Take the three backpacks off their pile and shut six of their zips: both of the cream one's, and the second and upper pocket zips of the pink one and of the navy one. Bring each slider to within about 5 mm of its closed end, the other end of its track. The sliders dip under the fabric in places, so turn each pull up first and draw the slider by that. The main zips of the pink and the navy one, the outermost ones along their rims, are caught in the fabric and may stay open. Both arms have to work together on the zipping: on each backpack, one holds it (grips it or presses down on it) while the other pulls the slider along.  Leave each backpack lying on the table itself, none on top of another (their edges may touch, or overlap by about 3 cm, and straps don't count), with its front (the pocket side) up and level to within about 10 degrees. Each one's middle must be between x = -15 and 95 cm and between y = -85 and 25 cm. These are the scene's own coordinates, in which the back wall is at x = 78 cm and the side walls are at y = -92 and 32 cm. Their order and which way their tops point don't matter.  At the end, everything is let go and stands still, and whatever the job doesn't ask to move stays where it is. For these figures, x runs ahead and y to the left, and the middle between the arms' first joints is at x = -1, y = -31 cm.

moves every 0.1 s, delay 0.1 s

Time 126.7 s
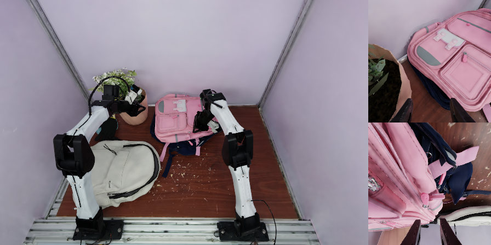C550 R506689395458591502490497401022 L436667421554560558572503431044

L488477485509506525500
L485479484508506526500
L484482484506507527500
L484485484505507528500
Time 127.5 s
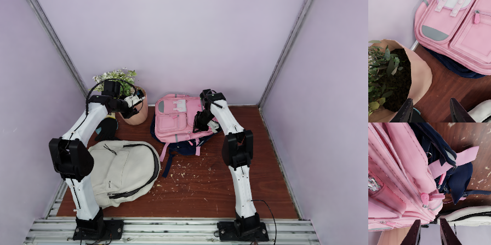C550 R506689395458591502490497401022 L428665415528576558553539424044

L480493494500509527500
L480501498498510527500
L481514502494509525500
L484525504492508523500
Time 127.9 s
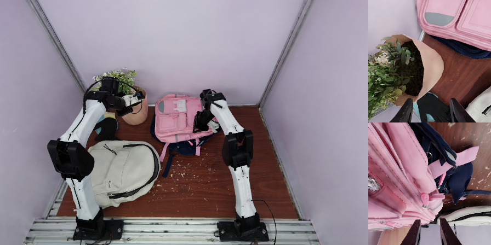C550 R506689395458591502490497401022 L423660415513579560536552423044

L486528503491507520500
L490521500492506514500
L492513500494505512500
L494509501496505510500
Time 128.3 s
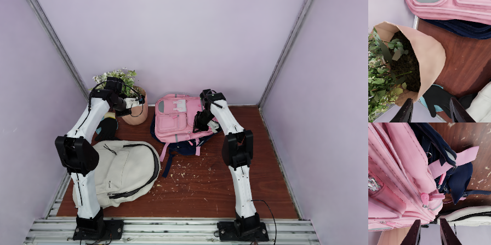C550 R506689395458591502490497401022 L419666417502584554522552418044

L494511501495504510500
L494513501495504509500
L495515501494504509500
L495514500494505509500
